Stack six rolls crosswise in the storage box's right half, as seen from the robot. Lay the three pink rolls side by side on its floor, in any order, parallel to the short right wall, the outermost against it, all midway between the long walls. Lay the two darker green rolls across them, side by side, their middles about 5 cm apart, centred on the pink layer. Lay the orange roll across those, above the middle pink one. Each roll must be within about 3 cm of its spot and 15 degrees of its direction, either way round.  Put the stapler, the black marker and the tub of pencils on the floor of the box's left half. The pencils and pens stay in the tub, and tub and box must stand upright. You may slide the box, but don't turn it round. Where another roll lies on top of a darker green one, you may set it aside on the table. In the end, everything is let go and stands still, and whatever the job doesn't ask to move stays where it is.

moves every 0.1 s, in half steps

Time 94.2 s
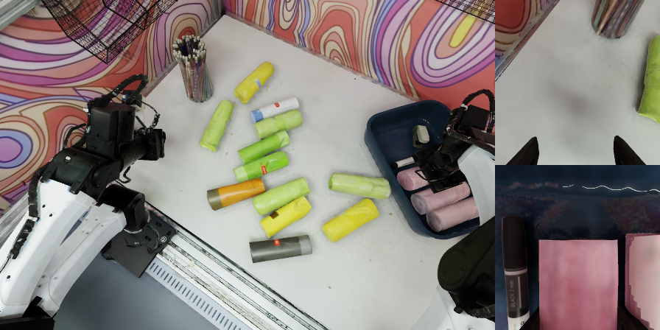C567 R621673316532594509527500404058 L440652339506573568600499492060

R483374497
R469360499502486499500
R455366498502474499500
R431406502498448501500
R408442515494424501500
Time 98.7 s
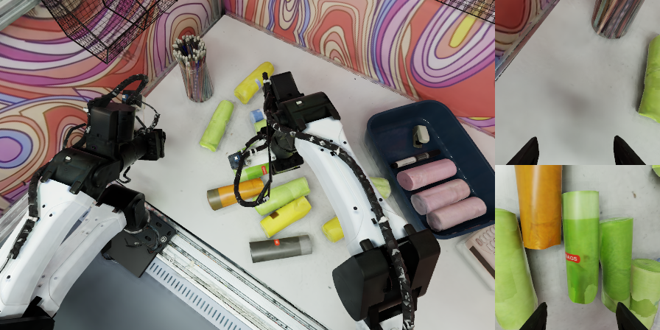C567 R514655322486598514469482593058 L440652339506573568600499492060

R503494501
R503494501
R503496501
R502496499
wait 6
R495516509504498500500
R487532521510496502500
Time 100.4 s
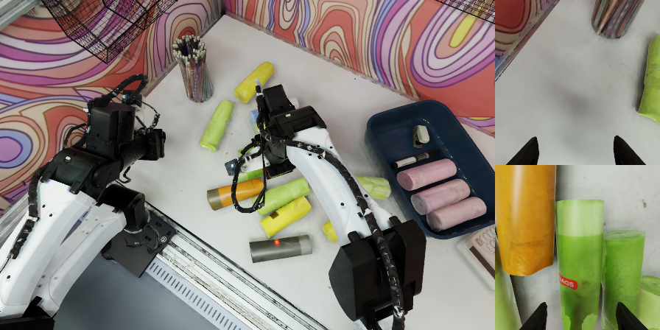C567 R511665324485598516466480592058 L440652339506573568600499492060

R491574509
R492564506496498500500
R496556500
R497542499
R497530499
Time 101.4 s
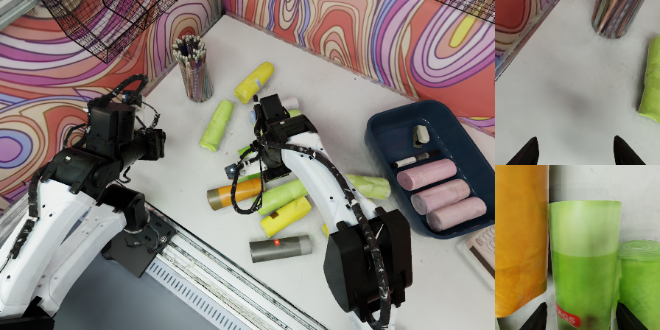C567 R511673325485598515465481592058 L440652339506573568600499492060

R498518496
R498508496
hold
hold
hold
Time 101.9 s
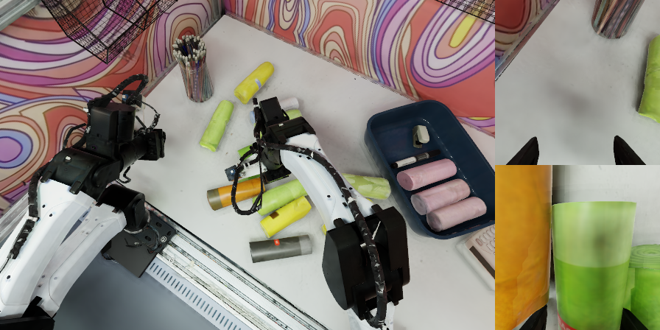C567 R511675324485598514465482592058 L440652339506573568600499492060

hold
R500498500499500498460
R500500500499500498460
R500498500499500498460
R500498500499500498465
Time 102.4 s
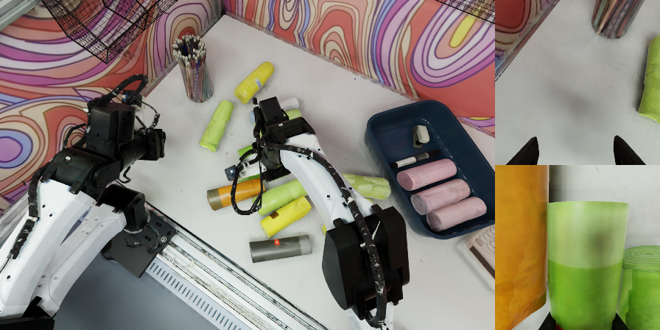C567 R510675324485598514465481592036 L440652339506573568600499492060

R500498500499500498465
R501498502500500500465
R503482501
R503468501
R505436496
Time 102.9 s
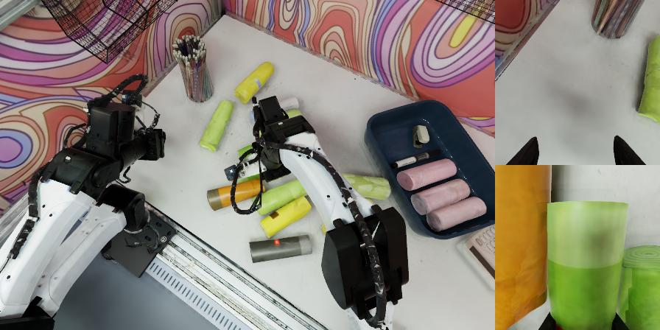C567 R510674324485598513465482592036 L440652339506573568600499492060

R505410491500502500490
R510390483499502498490
R511374475497502499490
R510384483502502499490
R507394490507502501490
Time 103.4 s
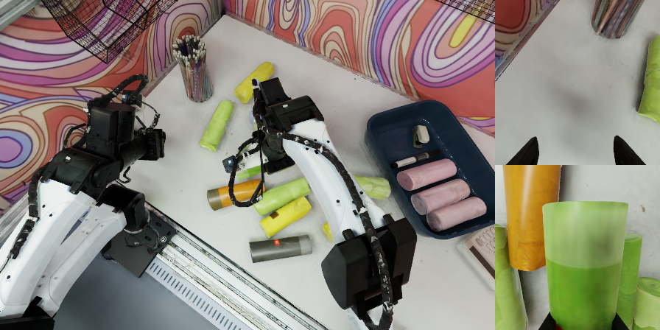C567 R511660323486598511464484592036 L440652339506573568600499492060

R506424493507502501490
R506444493507500501490
R505452496507500501490
R504454500510502502490
R502452504510502502490
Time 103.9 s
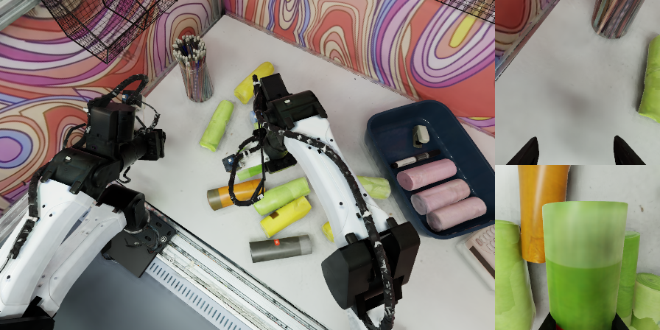C567 R511657322486599509464486592036 L440652339506573568600499492060

R502452504510502502490
R502456504510500502490
R502468504508500503490
R502484504
R502502504
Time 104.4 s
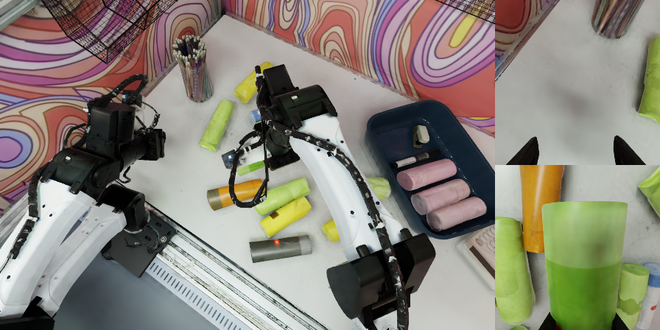C567 R511650322485598515465481592036 L440652339506573568600499492060

R502512504
R502512504
R501512502
R501512502
R501512502
R501512502
R501512502
R501512502
R501512502
R500510500
R500508500
hold
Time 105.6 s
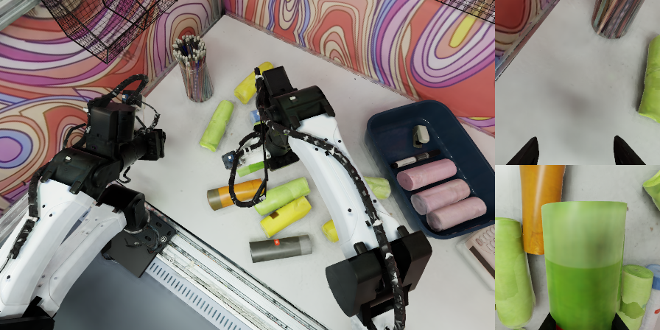C567 R511651322485598513465482592036 L440652339506573568600499492060

hold
hold
R526484504506512499490
R552470508512522501490
R604462493512542501490
R645438486513560501490
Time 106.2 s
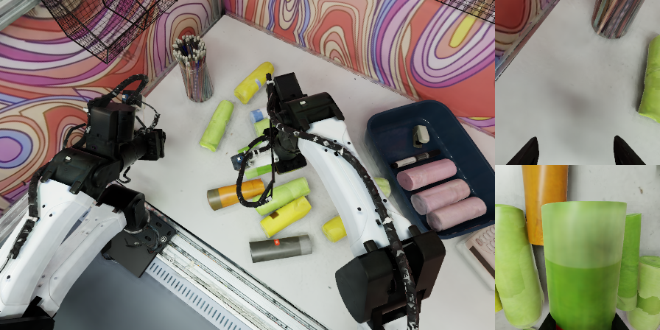C567 R520654320487598512474484595036 L440652339506573568600499492060

R666428481513574501490
R666436481513578501490
R661458474507578501490
R658474467502576499490
R658478467502576499490
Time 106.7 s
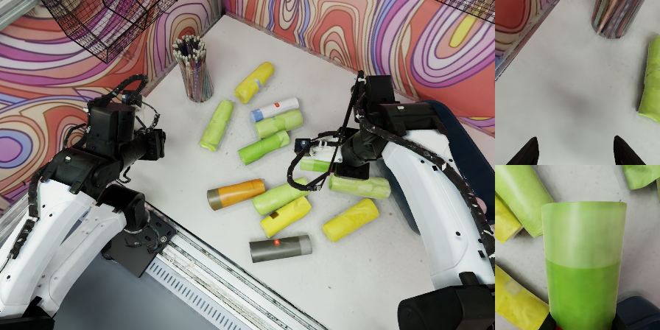C567 R554648314495598517521484597036 L440652339506573568600499492060

R657478465504574498490
R657474463505574498490
R657470463505572498490
R655478464503572497490
R655486464501572497490
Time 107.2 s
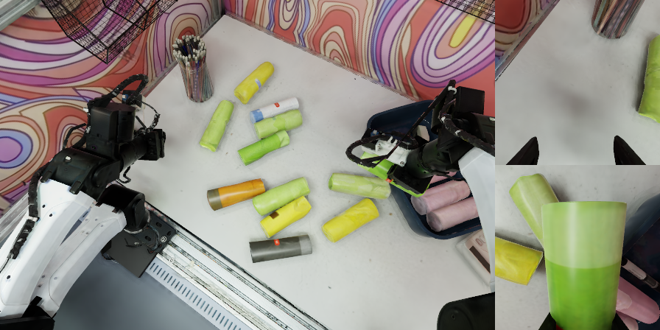C567 R587648308503599516563485577036 L440652339506573568600499492060

R655488468503572497490
R655496468501574497490
R653510469499570498490
R649514471499568498490
R631526483505556496490
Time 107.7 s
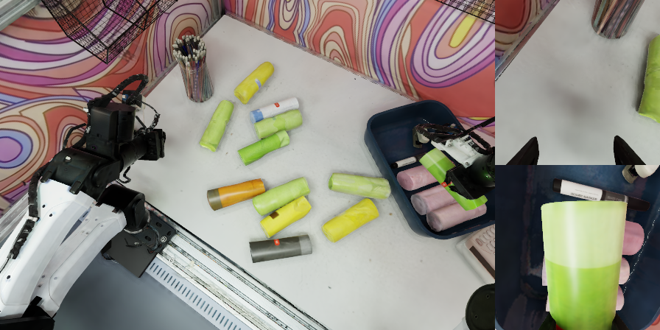C567 R619649303511598515589483542036 L440652339506573568600499492060

R614534495508546492490
R572554499504528494490
R549564507502516495490
R525560506501508497490
R513556501
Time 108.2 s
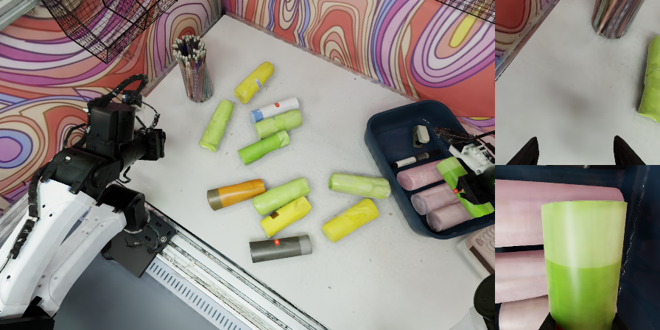C567 R630661301513598513594483529036 L440652339506573568600499492060

R507542497499504498490
R505532496498504501490
R503526492
R501524487495504502490
R498510490496504502523
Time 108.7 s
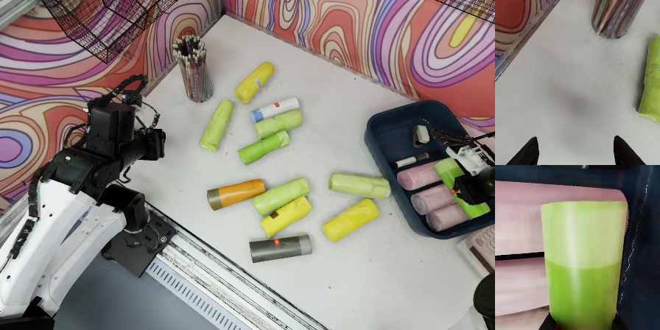C567 R631663302514598514594482529037 L440652339506573568600499492060

R495498494500504500523
R495498494500504500520
R495498494
R498496495
R498494496
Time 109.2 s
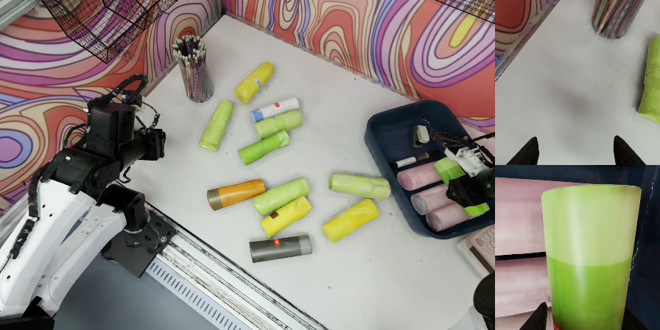C567 R630664301514598513594483529057 L440652339506573568600499492060

R499492498
R502488499
R502486499
R502486499
R503486501
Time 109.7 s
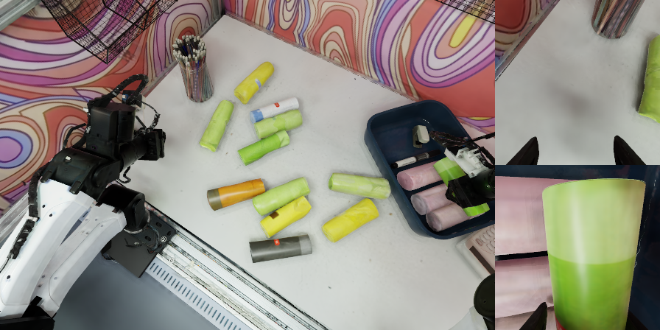C567 R630663301514598513595483527057 L440652339506573568600499492060

R503490501
hold
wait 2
R502480499
R503458501
R493416494
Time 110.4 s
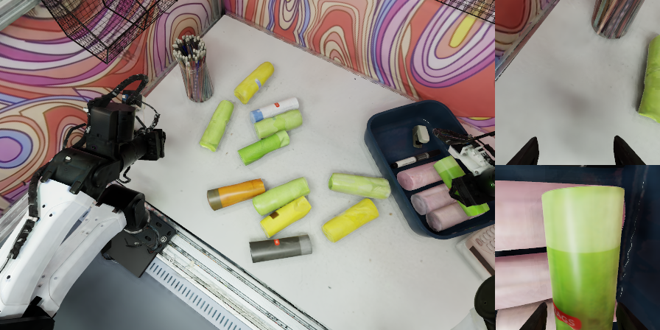C567 R631659302515598514595482527057 L440652339506573568600499492060

R479386487
R450390485501512506500
R424400486503524512500
R384440506508540518509
R356472527514554522509
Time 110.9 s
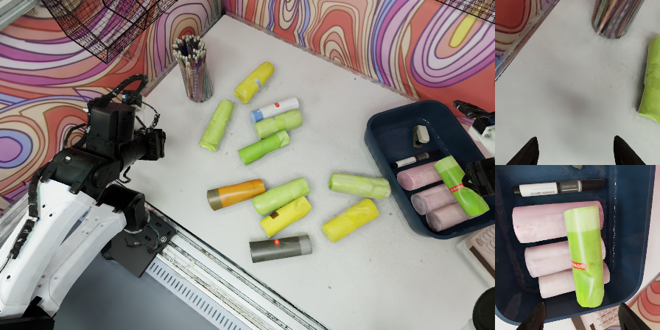C567 R620639302516597518597481514063 L440652339506573568600499492060

R336504536517560528505
R333518544517564529500
R339522547521566528500
R344518552522568525500
R343516550524570524500
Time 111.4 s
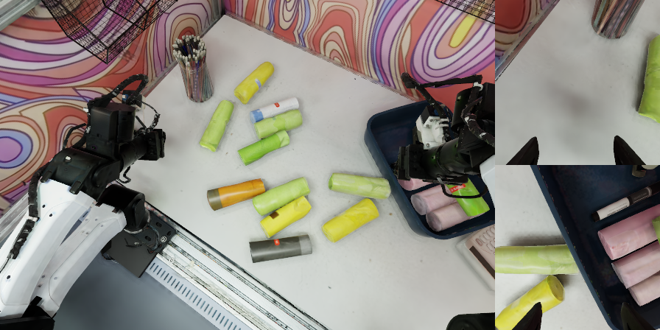C567 R586642308508597521598496481066 L440652339506573568600499492060

R344514552525570522500
R346514547524572520500
R349514545524572515500
R355512543524574514500
R358510539524574509500
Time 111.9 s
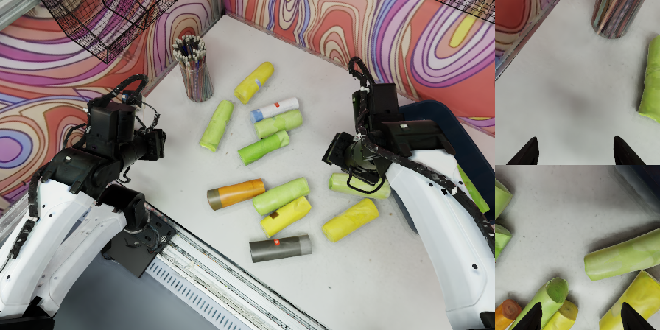C567 R551644315507595530585510448066 L440652339506573568600499492060

R361514538523574507500
R361522538521574504500
R363528541520572500500
R366532538518572496500
R376534536517564495500
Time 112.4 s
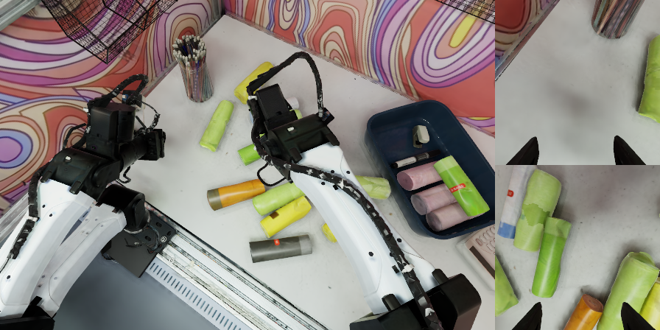C567 R518645322515591539561523424066 L440652339506573568600499492060

R387538535515556493500
R424552536510540493500
R455566537506528493500
R497570523500516489500
R518564516496510486500
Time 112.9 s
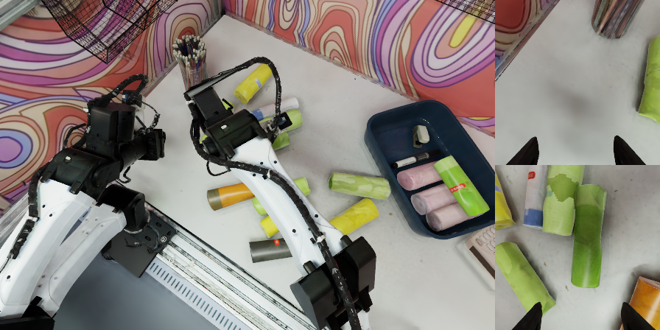C567 R501651329520588543546530417066 L440652339506573568600499492060

R519546509497504488500
R517540510497504488500
R518540507495504489500
R517536508495504489500
R517536508495502489500
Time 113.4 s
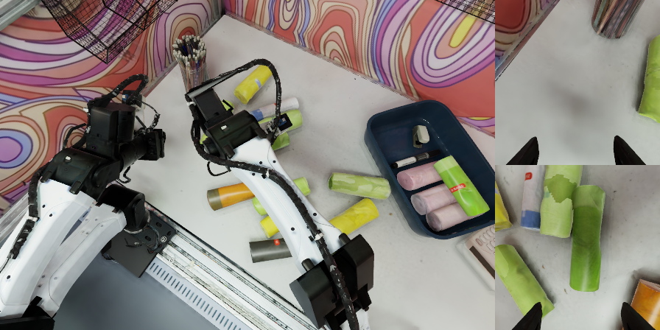C567 R501652329521588542546530416066 L440652339506573568600499492060

R516534506495502489500
R514530502496502491500
R510516502498502495500
R504504500
hold
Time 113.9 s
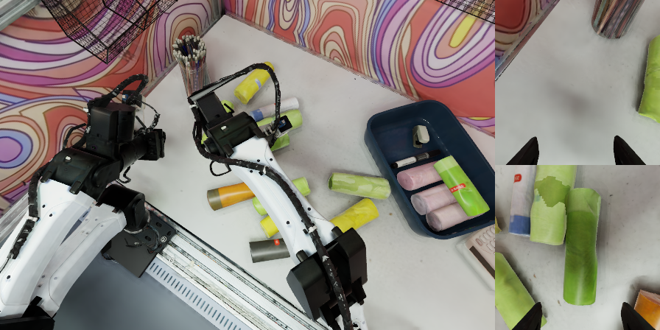C567 R503656330525588541546527415066 L440652339506573568600499492060

hold
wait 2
R503512516505500502500
R508524532509500505500
R522548540506502504500
R532566543
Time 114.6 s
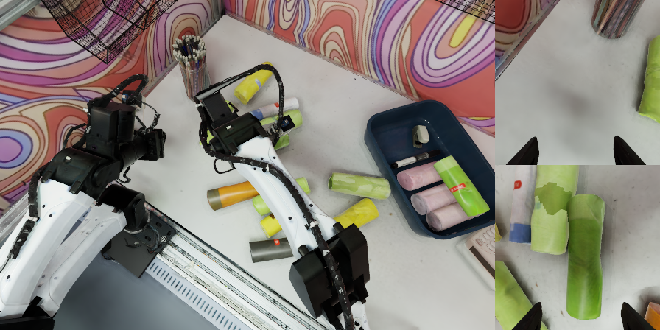C567 R506659334525587543544529415066 L440652339506573568600499492060

R527570536500498500500
R519570527
R506562519497494499500
R501554517496494500500
R501546513496494500500
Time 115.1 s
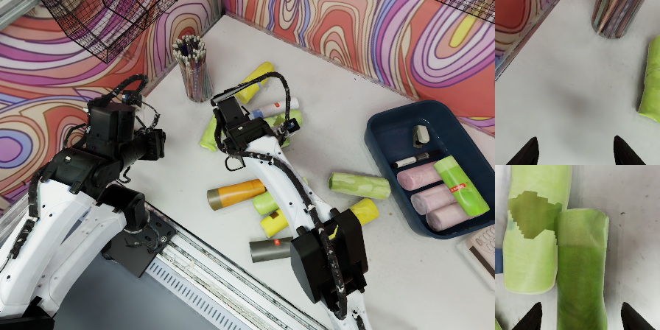C567 R511671338527587541543527414066 L440652339506573568600499492060

R504536509
R501518506
R495508504
R493508499
R492508497
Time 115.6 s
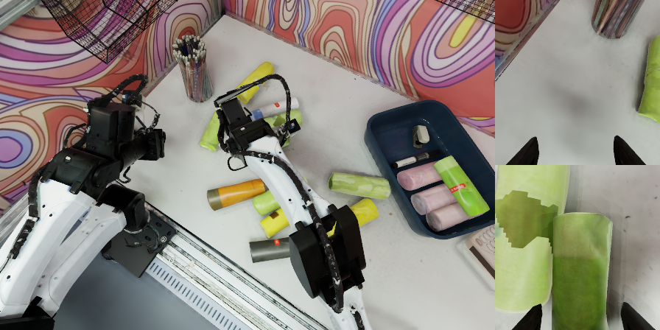C567 R512673339527587541544527414066 L440652339506573568600499492060

R494508496
R494508496
R494506496
R493498499
R494496501
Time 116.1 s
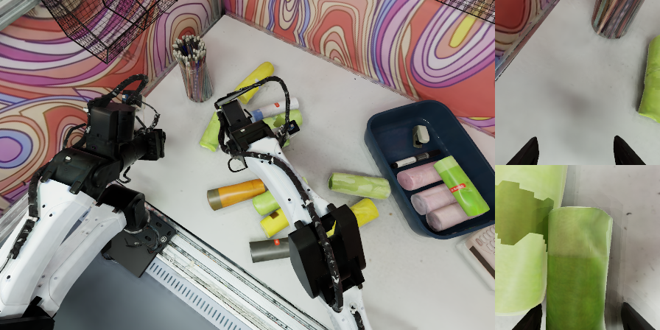C567 R511675339526588540545526415066 L440652339506573568600499492060

R496494500
R498494501
R498494501
R498494501
R500494500
R500494500
R500494500
R500494500
R500494500
R500494500
R498494501
R499492503
R501492502
R501492502
R499492503
R499494503
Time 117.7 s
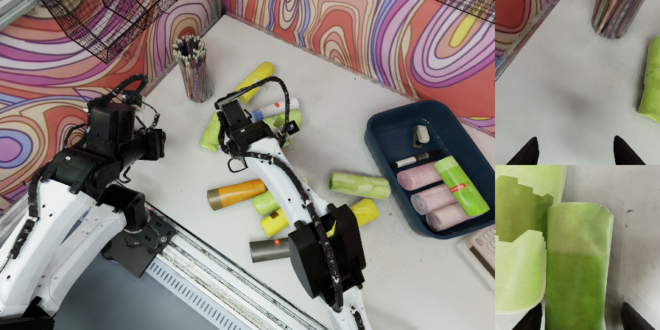C567 R511675339525588540545526415066 L440652339506573568600499492060

R501494502500502500460
R499494503500502500460
R499494503500502500460
R500500500500500500467
R502506499500500500468
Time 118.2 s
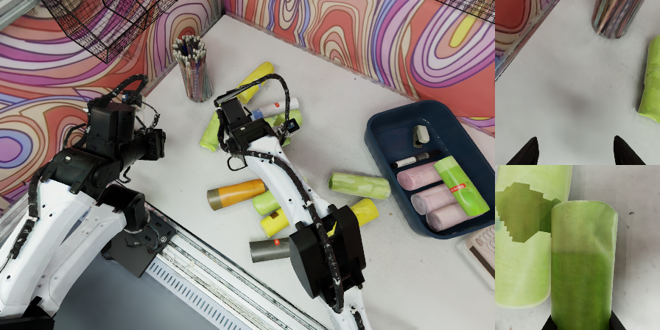C567 R511674339525588541545526415033 L440652339506573568600499492060

R501508497500500500468
R503492497
R503472497
R505436491
R508404483
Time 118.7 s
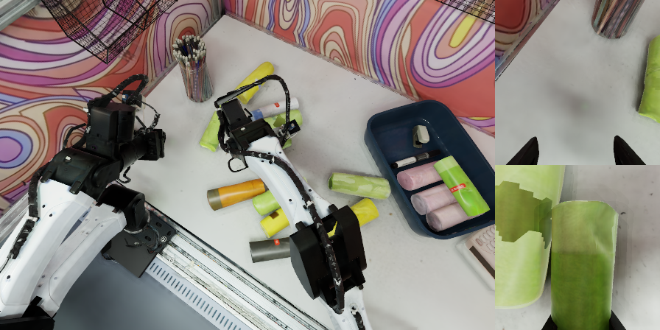C567 R512673337526588539545524414033 L440652339506573568600499492060

R510378478503500501490
R511368475500500500490
R510394483500500500490
R509426485500500500490
R508468483
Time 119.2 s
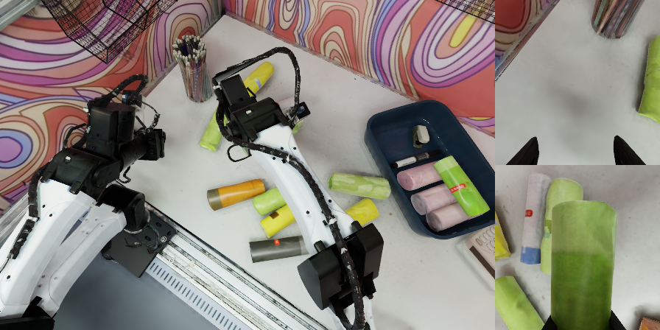C567 R512652336525588542545528415033 L440652339506573568600499492060

R507488486
R504490494
R501488497
R500488500
R500488500
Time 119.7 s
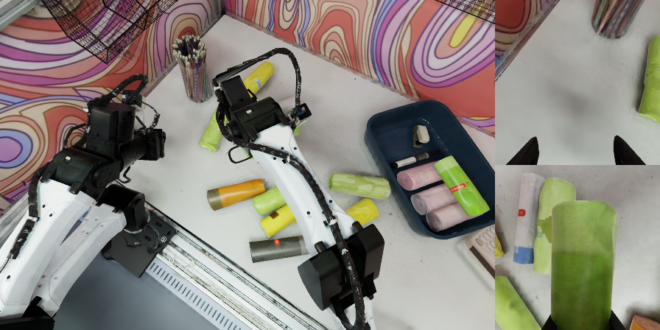C567 R513653334526588539545525414033 L440652339506573568600499492060

R500488500
R499488503
R499488503
R499492503
hold
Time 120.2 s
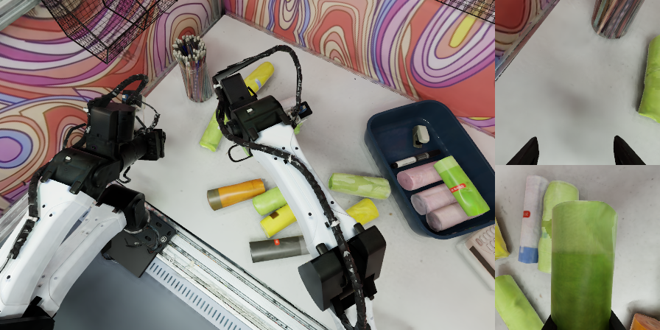C567 R513651335525588541545526415033 L440652339506573568600499492060

hold
hold
R517464510515492504490
R536426521531482510490
R588424500527462506490
R626430492522444499490
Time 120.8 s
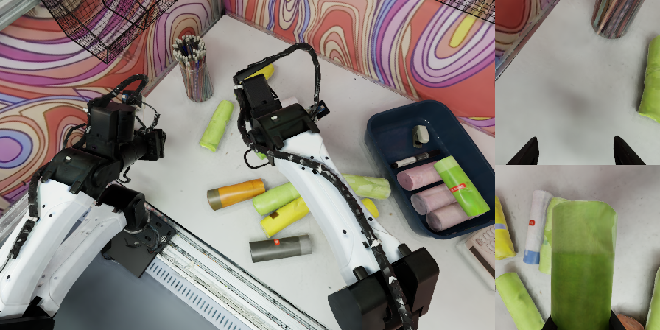C567 R523643330520586547552532420033 L440652339506573568600499492060

R644472473509426490490
R636508466496410482490
R619532458490400483490
R610538453489394485490
R612536448491398491490
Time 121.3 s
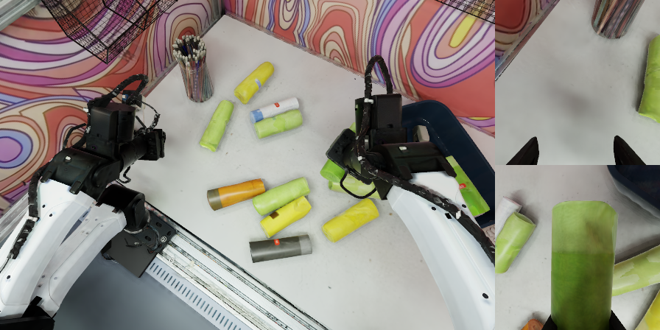C567 R557642317505589546582523448033 L440652339506573568600499492060

R616530446493402494490
R618526450498406496490
R618526450499406498490
R617526443499408503490
R618526445500410504490
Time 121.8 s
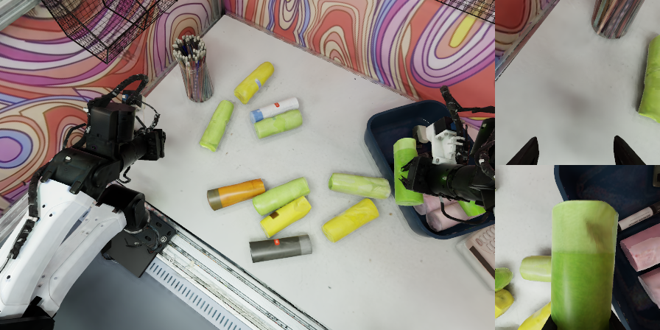C567 R590643305490590543598517486033 L440652339506573568600499492060

R620534451501414506490
R618542450501418506490
R600558464501432506490
R582570479503446507490
R540590497504462509490
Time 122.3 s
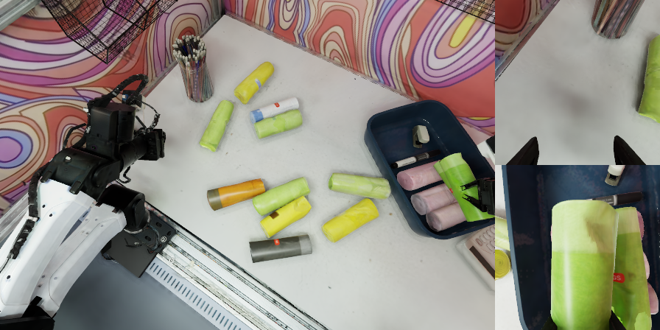C567 R620648297482591538598511518033 L440652339506573568600499492060

R512604512505476511490
R483600516504484514490
R473596519502492514490
R472582515501494517490
R471570513499494518490
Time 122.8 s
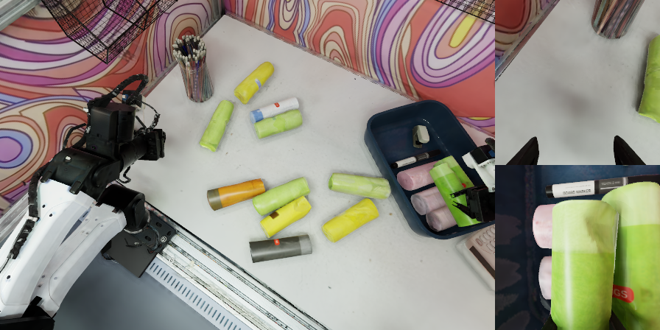C567 R621659297480591536596512524033 L440652339506573568600499492060

R473556512499494518490
R471550509499494518490
R475534507500494515517
R477520508504494514517
R477520508504494514515
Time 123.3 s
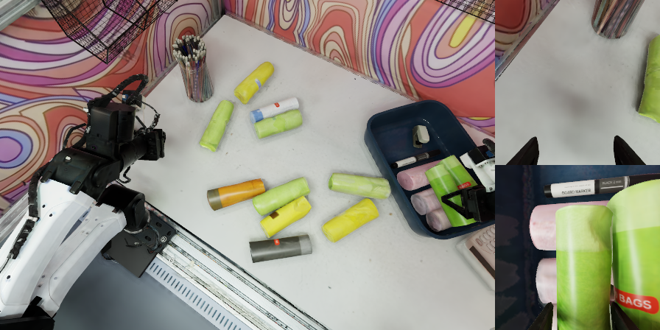C567 R621660298479591536596512524048 L440652339506573568600499492060

R477522508503494512500
R479522507503496512500
R479522507503496512500
R479522507501496513500
R478522505501496513500
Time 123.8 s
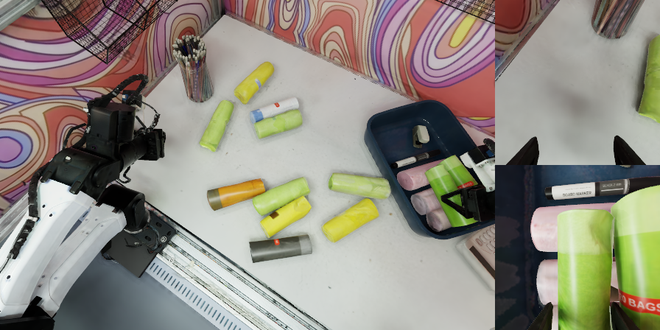C567 R621660298478590537596513525048 L440652339506573568600499492060

R480522504501496513500
R482524504500496511500
R486522502499496507500
R491520500498498505500
R495512498
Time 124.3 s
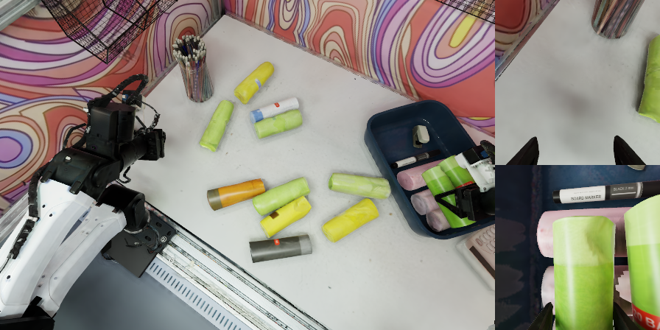C567 R618662299474589538595516527048 L440652339506573568600499492060

R500504500
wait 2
R505478496
R508458494
R516416486
R522378481
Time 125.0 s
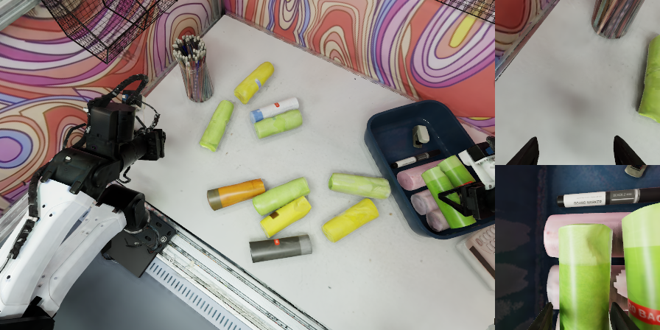C567 R619656300474589538595516528048 L440652339506573568600499492060

R506366484500516496500
R487372482499530494500
R435402483495554498522
R400414492496572495522
R364440499490578498512
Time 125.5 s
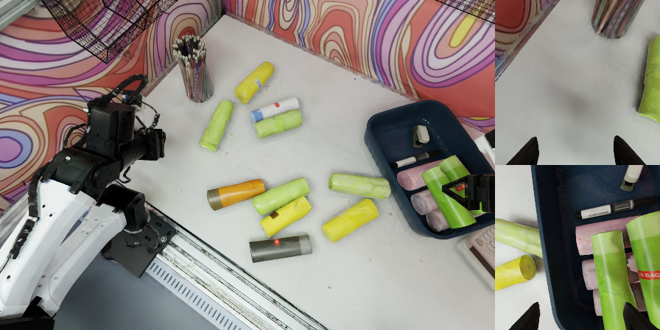C567 R606639297481590539598517508070 L440652339506573568600499492060

R361462507490582498500
R372482507488586497500
R376498501484590498500
R376496503485590496500
R375490505489590494500
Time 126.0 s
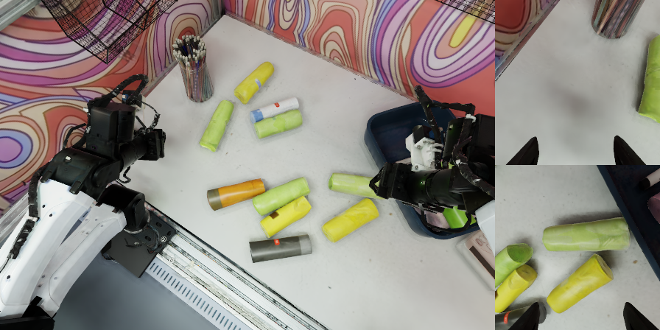C567 R569641298491595528594518470070 L440652339506573568600499492060

R375484505493590494500
R376482503493590494500
R377484500492590497500
R376486507492590497500
R375496510492588497500
